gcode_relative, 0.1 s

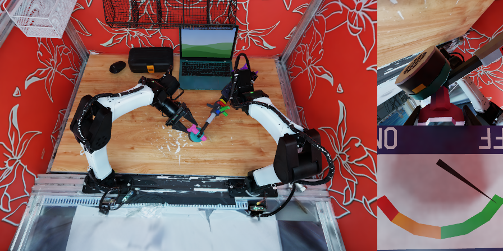R 386 -208 147, 67 9 -73, -46 -73 -51, 33. L 206 -40 155, -46 -76 -46, 44 -64 62, 46. Camera -154 -33 869, 46 0 -89, 2 -100 1

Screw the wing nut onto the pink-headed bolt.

T1 G91 G1 X0.0 Y0.0 Z0.0 A-0.4 B0.0 C-0.1 S21.2
T2 G91 G1 X-0.3 Y0.1 Z0.2 A0.0 B0.0 C0.0 S59.9
